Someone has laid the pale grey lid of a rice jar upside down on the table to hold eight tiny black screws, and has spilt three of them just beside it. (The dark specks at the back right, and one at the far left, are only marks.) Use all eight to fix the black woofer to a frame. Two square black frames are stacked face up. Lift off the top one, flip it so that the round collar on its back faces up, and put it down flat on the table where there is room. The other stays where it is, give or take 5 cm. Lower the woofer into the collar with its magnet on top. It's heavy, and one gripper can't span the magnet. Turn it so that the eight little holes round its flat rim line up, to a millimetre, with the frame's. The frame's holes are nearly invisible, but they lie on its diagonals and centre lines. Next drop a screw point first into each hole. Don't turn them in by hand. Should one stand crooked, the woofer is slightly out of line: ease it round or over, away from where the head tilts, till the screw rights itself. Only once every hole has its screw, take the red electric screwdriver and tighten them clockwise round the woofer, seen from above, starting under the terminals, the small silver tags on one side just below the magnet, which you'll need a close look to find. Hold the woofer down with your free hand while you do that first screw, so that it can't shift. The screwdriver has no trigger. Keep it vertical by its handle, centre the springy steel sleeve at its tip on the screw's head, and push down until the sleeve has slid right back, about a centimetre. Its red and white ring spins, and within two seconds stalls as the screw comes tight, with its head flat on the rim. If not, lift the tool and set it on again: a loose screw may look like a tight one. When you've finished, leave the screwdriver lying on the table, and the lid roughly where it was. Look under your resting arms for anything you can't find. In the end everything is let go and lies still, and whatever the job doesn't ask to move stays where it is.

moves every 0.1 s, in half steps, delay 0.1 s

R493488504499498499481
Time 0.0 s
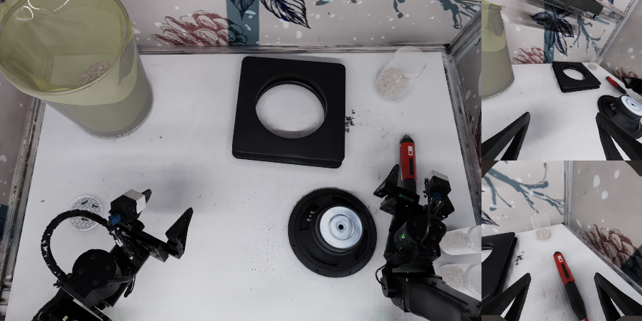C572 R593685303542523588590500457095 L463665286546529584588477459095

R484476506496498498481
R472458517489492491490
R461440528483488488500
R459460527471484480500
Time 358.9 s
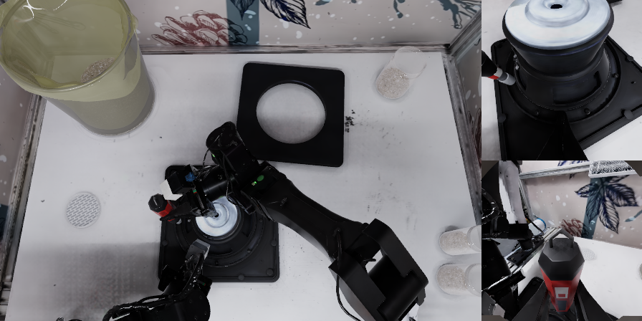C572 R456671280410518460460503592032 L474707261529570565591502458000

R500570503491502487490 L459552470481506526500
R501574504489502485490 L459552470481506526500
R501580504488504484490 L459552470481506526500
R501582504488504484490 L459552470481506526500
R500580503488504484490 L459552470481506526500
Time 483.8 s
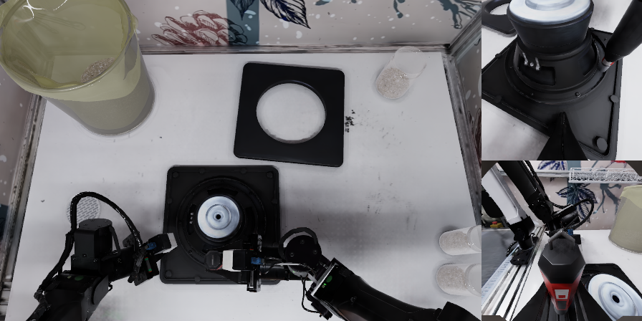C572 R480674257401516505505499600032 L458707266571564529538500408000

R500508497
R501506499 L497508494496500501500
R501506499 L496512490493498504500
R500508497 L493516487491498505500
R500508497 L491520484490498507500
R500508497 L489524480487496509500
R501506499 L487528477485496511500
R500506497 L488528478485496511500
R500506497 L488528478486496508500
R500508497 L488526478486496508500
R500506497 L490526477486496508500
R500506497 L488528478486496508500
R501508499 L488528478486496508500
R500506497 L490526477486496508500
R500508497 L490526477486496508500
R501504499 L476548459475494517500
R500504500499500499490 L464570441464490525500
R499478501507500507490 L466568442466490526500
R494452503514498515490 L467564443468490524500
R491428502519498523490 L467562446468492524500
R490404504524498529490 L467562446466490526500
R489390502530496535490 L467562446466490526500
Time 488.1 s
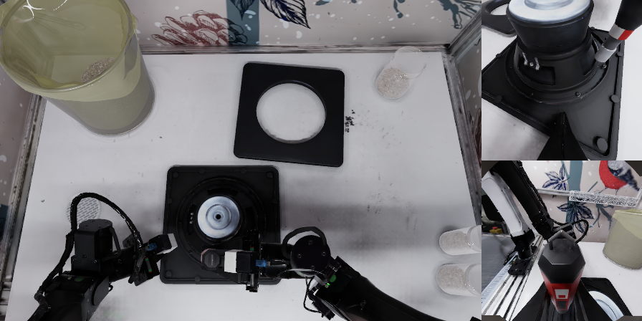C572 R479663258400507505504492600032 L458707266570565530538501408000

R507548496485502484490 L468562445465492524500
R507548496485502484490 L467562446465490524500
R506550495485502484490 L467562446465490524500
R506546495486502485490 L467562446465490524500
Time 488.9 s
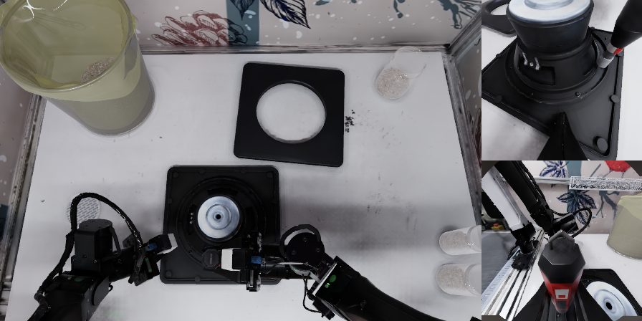C572 R480668258401515504504498600032 L458707266570565530538501408000

R504526496493502493490 L468562445467492523500
R503524497495502494490 L467562446465490524500
R503520497495502494490 L468562445465492524500
R503514500 L468562445467492523500
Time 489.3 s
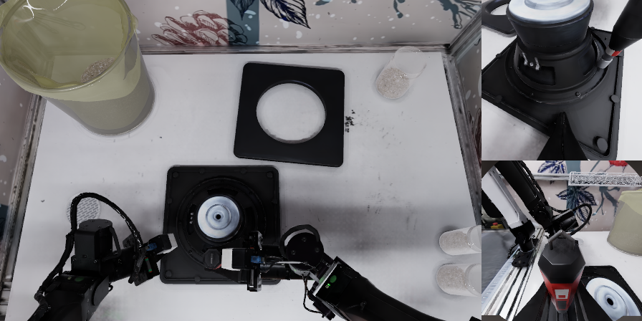C572 R480670258402517505505499600032 L458707266570565530538501408000

R503510500 L467562446465490524500
R501510499 L467562446465490524500
R501508499 L468562445465492524500
R500508500 L467562446465490524500
R500506500 L467562446465490524500
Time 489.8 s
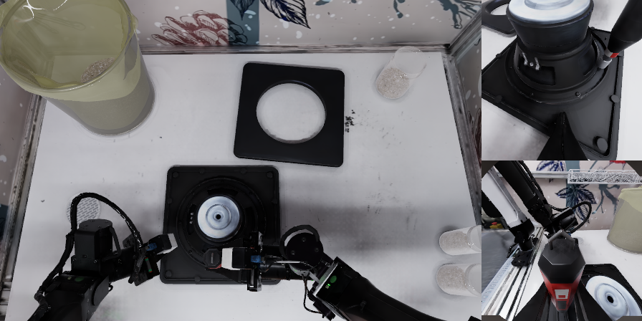C572 R480671258402518505506500600032 L458707266570565530538501408000

R500504500 L467562446467490523500
L467562446467490523500
L467562446465490524500
L468562445465492524500
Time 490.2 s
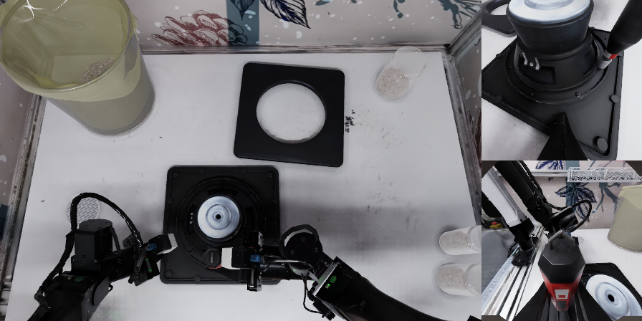C572 R480671258402519505506501600032 L458707266570565530538501408000

L468562445465492524500
R500494497 L472554455472492520500
R500490497 L477546461475494517500
R503486497 L480540467478494515500
R501480499 L481536471481494512500
R501476499 L485532475483496511500
R501472499504500504490 L485530475483496511500
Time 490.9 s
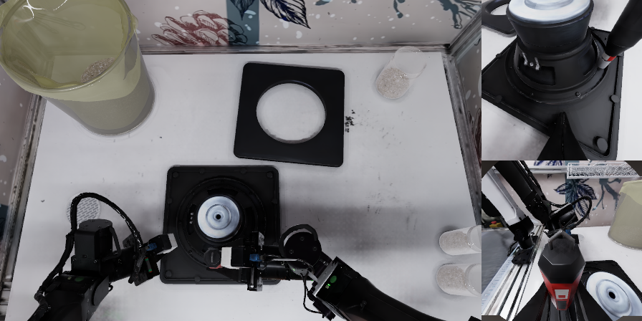C572 R481672258402521506506502600032 L458707266570565530538501408000

R501468499504500504490 L485532475484496512500
R500462497504500504490 L485532475484496512500
R500458497504500504490 L485532475483496511500
R500460497505500506490 L485532475483496511500
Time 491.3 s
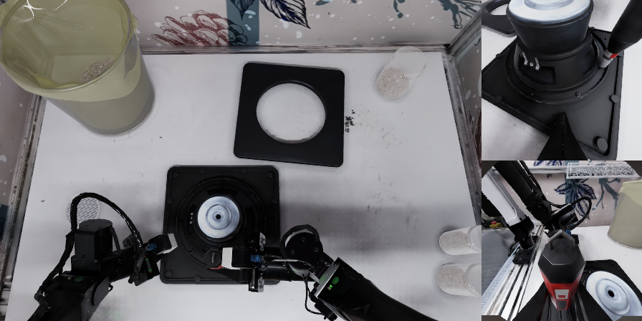C572 R481671257402521506507502600032 L458707266570565530538501408000

R497464500504500507490 L485532475484496512500
R494468500504498507490 L485532475484496512500
R494468500504498507490 L485532475483496511500
R494468500505498506490 L485532475483496511500
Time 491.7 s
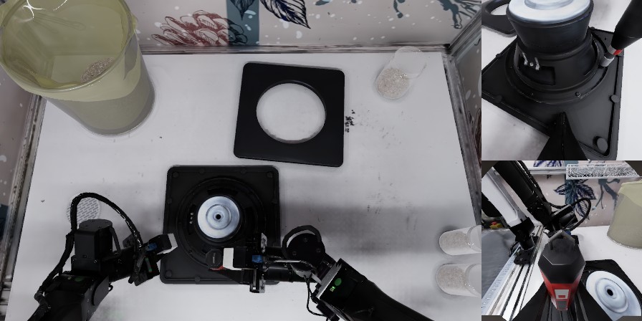C572 R482671257402521506507503600032 L458707266570565530538501408000

R494468500505498506490 L485532475484496512500
R494470500505498506490 L485532475484496512500
R496474498505498506490 L485532475483496511500
R494476500507498507490 L485532475483496511500
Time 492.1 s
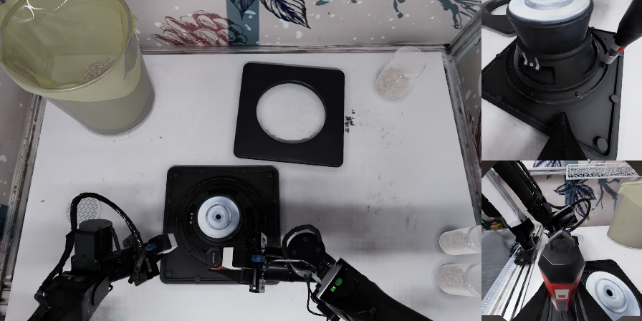C572 R482669257402521506507503600032 L458707266570565530538501408000

R497480500505498506490 L485532475484496512500
R497486500504498504490 L485532475484496512500
R499488499504498504490 L485532475483496511500
R499490499 L485532475483496511500
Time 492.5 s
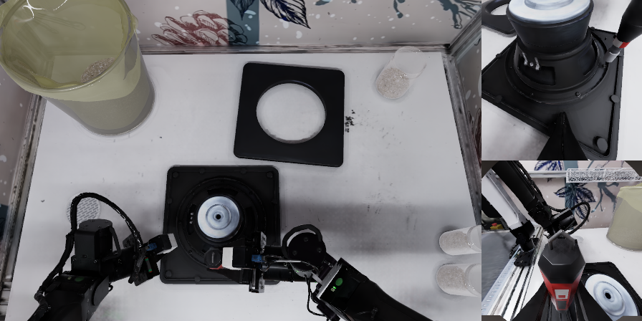C572 R481668257402520506507502600032 L458707266570565530538501408000

R499492499 L485532475484496512500
R499494499 L485532475484496512500
R499496499 L485532475484496512500
L485532475483496511500
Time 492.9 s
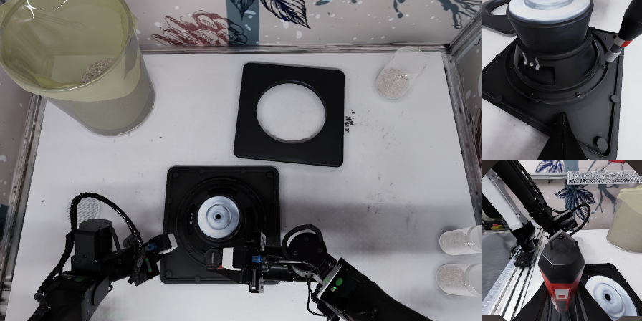C572 R481667257402519506506501600032 L458707266570565530538501408000

L485532475483496511500
L485532475484496512500
L485532475484496512500
L485532475484496512500
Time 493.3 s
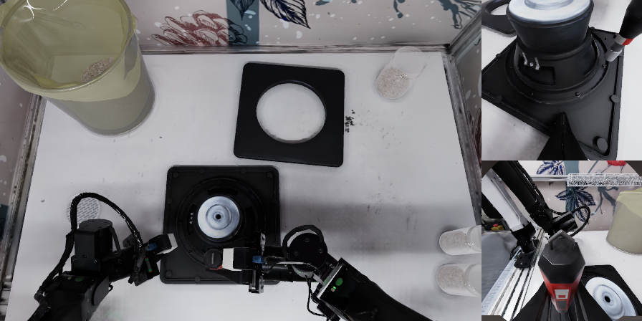C572 R481666257402518506506501600032 L458707266570565530538501408000

R502508496 L485532475483496511500
R502512493497500497490 L485532475483496511500
R502518496 L485532475484496512500
R500524500495500494490 L485532475484496512500
R500528503493502493490 L485532475484496512500
R500534503493502493490 L485532475483496511500
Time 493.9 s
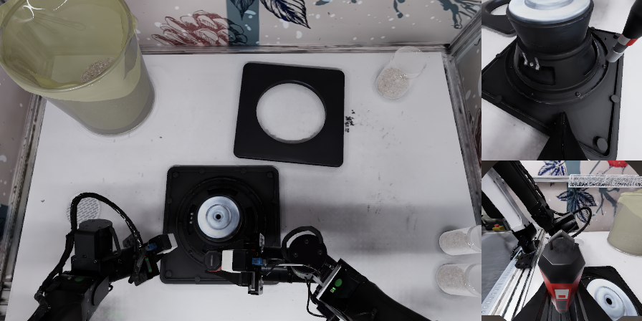C572 R481666256402517505505500600032 L458707266570565530538501408000

R500534503493502493490 L485532475483496511500
R500532503493502493490 L485532475484496512500
R501526501493502493490 L485532475484496512500
R501524501495502494490 L485532475484496512500
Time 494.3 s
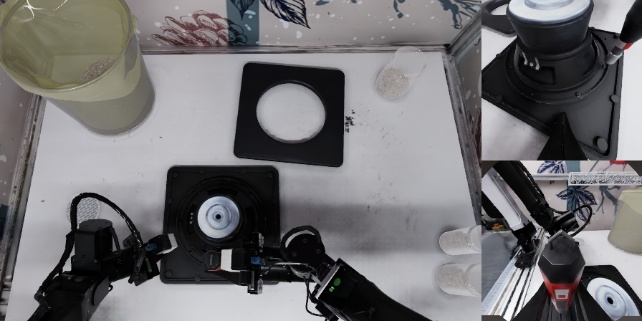C572 R480667257402518505505501600032 L458707266570565530538501408000

R501524501495502494490 L485532475483496511500
R501524501495502494490 L485532475483496511500
R503522503495502494490 L485532475484496512500
R503518503496502496490 L485532475483496511500
R501514501 L485532475484496512500
